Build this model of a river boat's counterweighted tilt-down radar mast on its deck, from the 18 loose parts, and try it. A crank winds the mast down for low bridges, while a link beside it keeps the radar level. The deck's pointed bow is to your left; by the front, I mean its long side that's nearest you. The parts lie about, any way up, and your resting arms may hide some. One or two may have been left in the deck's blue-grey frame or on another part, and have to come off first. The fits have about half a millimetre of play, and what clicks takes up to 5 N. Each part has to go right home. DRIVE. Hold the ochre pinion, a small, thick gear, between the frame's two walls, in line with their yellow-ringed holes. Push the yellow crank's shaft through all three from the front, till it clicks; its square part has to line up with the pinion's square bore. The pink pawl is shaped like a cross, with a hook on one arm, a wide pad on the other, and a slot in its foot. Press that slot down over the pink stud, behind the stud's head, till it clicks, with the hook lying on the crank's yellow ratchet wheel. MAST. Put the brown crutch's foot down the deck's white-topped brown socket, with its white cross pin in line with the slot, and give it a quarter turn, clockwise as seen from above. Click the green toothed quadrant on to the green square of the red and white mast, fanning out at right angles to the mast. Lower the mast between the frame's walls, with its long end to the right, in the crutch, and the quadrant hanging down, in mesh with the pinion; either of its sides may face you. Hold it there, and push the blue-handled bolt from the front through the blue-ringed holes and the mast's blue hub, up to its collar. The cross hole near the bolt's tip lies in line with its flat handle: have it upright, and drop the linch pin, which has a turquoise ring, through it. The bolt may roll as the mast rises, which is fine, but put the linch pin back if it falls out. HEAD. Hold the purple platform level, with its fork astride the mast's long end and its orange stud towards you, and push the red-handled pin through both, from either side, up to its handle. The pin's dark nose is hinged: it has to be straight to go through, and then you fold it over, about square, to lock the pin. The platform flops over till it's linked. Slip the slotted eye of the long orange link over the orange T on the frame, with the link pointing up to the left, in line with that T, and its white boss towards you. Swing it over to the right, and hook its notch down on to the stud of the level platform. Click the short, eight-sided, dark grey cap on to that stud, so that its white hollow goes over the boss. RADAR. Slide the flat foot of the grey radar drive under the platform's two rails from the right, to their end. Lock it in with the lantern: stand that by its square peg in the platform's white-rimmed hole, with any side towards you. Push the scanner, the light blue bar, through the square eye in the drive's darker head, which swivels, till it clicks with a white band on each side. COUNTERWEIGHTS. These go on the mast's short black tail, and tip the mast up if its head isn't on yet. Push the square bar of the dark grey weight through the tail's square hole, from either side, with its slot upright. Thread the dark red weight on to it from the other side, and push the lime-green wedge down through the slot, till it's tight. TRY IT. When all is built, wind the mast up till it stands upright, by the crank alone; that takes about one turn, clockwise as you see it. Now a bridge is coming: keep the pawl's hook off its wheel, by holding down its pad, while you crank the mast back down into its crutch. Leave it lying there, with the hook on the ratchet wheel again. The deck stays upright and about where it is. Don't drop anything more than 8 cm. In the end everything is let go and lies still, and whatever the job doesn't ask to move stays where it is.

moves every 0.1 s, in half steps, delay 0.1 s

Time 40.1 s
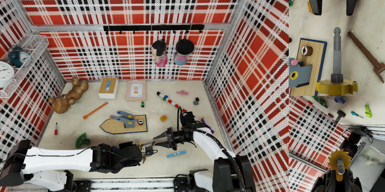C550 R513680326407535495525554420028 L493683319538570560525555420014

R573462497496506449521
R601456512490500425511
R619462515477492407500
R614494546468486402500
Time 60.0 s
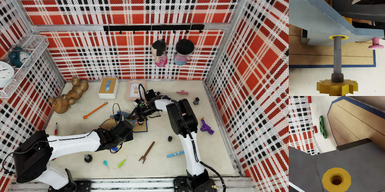C550 R476705371412539472539592504030 L480701348526577559593463508014

L501500523
L501500523
L500500526
L499500524
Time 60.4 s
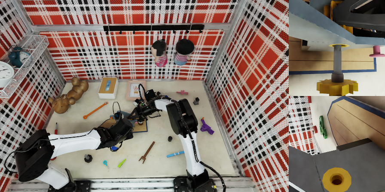C550 R476705371412539472539592504030 L480701351526577559593463508014

L499500524
L499500524
L499500527
L499500527
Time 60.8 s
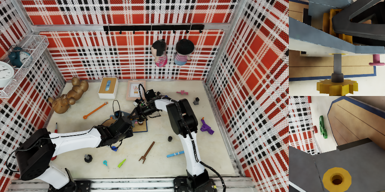C550 R476705371412539472540592504030 L479701354526577559593463508014

L499500524
L499502521
L499502521
L500502516
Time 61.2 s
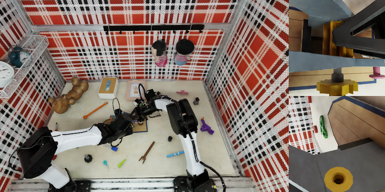C550 R476704371412539472540592504030 L479701356526577559593463508014

L500502510
L501502507
L501504507
L501504507
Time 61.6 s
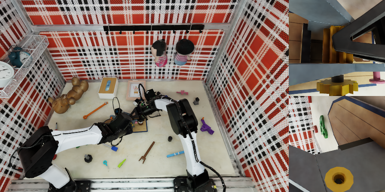C550 R476704371412539472540592504030 L479701357526577559593463508014

L501504504
hold
hold
hold
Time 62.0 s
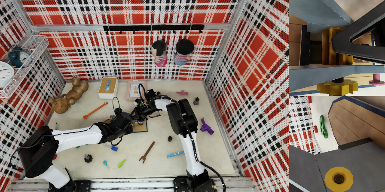C550 R476704371412539472540592504030 L479701357526576559592463507014

hold
R500500500500500500514
R500500500500500500507
R500500500500500500506
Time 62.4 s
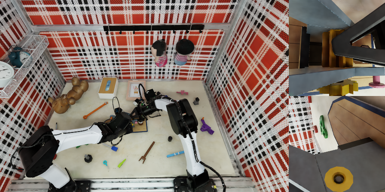C550 R476704370412538471539592503035 L479701358526576559592462507014

R502504509
R503504510
R503504510
R502504509
R502504509
R502504509
R502504509
R502504509
R504504507
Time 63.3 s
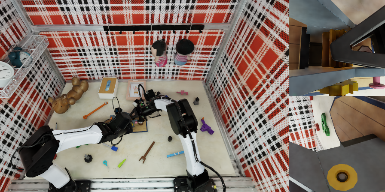C550 R476704370412538470539592502037 L479701358526576559592462508014

R502504506
R503504503
hold
hold
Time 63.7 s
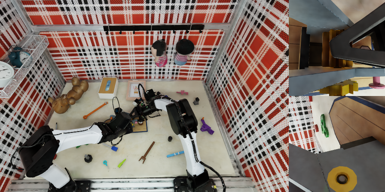C550 R476704370412539471539592503037 L479701358526576559592462508014

hold
L498500501
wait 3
L499500514
L498500517
L498500520
L497500513
L499500511
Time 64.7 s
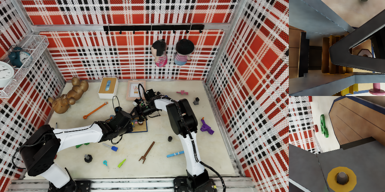C550 R476704370412539471539592504037 L479701360527576559592462508014

L497500513
L497500513
L497500513
L499500514
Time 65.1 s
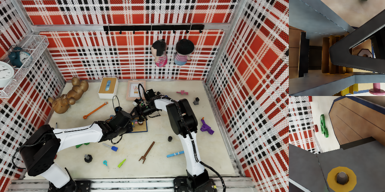C550 R476704370412539471539592503037 L479701360527576559592462507014

L497500515
L497500515
L497500515
L499500514
L497500515
L497500515
L497500515
L497500515
L497500515
L499500514
L499500514
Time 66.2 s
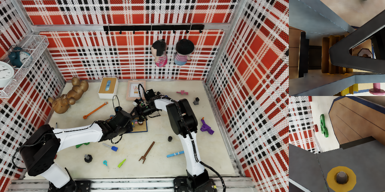C550 R476704370412539471540592503037 L479701360527577558592462507014

L499500514
L499500514
L499500514
L497500515
L500500500500500500490
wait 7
L500500500500500500520
L500500500500500500520
L500500500500500500517
L498496501
L497496503
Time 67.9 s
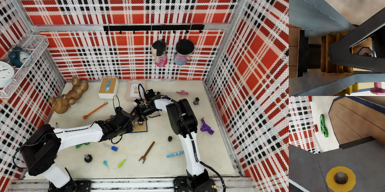C550 R476704370412539471540592503037 L479701359527577557592462507033

L497496503
L498496501
L498496501
L498496501
L498496501
L498496501
hold
L498496501
L498496501
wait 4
L500494497
L502490493
L500488490
L498488488
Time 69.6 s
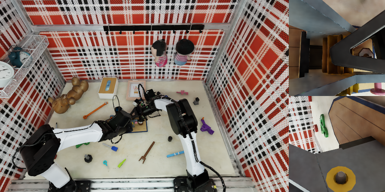C550 R476704370412539471540592503037 L479701359527577558592463507033

L500492490
L501498492
L504502492
L504504492
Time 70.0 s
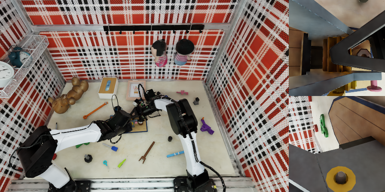C550 R476704370412539471540592503037 L478699359527577559592462507033

L502502493
L503502495
L502502496
hold
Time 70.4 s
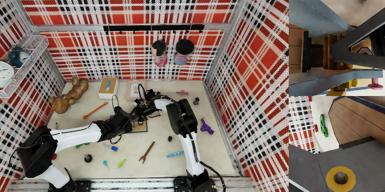C550 R476704370412539471540592503037 L478699358527577558593463507033

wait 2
R504498502
R509496505
R515494506
R518492509
R517486512
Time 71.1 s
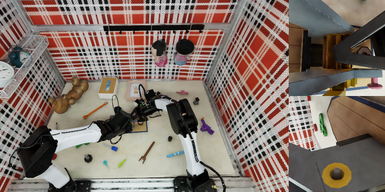C550 R477704370413539471540592502037 L478699358527577558592463507033

R515484511
R513486510
R512486508
R507488505
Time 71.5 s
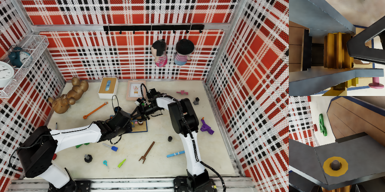C550 R480703372413540471540591503037 L478700358526577558593463507033

R504490505
R501490504
R501490504
R499490506
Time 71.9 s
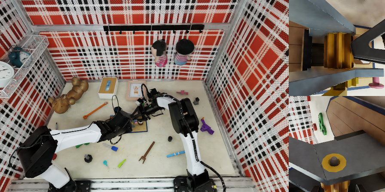C550 R481703371413540471541591503037 L478700358526577558593463507033

R499490506
R499490506
R500492503
R500496500
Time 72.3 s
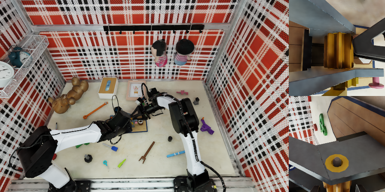C550 R481702372413540471540591504037 L478700358526577558593463507033

hold
hold
hold
hold
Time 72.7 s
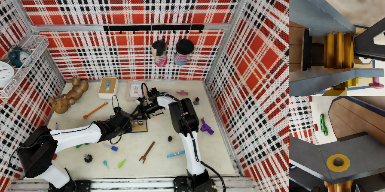C550 R481702372413539471540592504037 L478700358526577558593463507033

hold
hold
R510496502 L499492496
R518492506 L498486491
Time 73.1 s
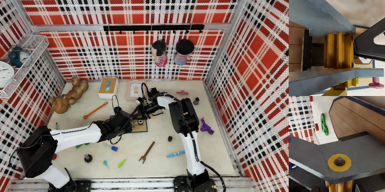C550 R481702372413539471539592503037 L478699358526577558592463507033

R531472516503502500500 L494478484
R539456522506502501500 L488476476
R539428525516504500500 L483478473
R536406522524504501500 L480480470495500507500
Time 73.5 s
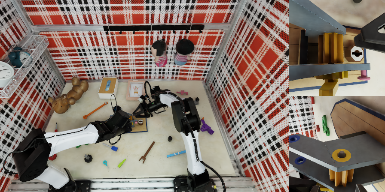C550 R486698377412539474539592505037 L478694356529575559591460506033

R538378518534506500500 L481490461493506511500
R542346517544508500500 L482496453490510516500
R555324516554512497500 L493502433486526527500
R564320512558516491500 L505506415479540538500
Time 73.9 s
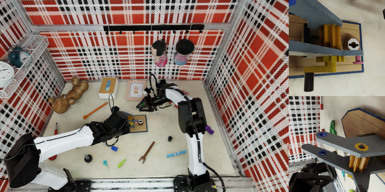C550 R492680380410540483537591517037 L477691350529577557593463503033

R577328496558520485500 L543508405474562550500
R584336485559524480500 L573508403468578558500
R595346468559528474500 L603538417466582562500
R605356457558534470500 L610572429464580563500
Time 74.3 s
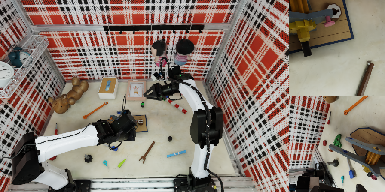C550 R503657380411545503543583535037 L488688339529586542595478479033

R616380440555540462500 L592590447469566557500
R626406426552546457500 L573588460473554546500
R638458416541552446500 L544568471480538532500
R646496413533558439500 L527552480484526524500
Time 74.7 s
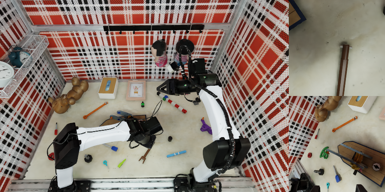C550 R523633368423552537564560548037 L508700333518596522586496449033

R650548417518560433500 L507534484488516517500
R648582421506562432500 L497522487490510513500
R640610431496558433500 L490518488492508512500
R634620436488552435500 L492516491493506511500
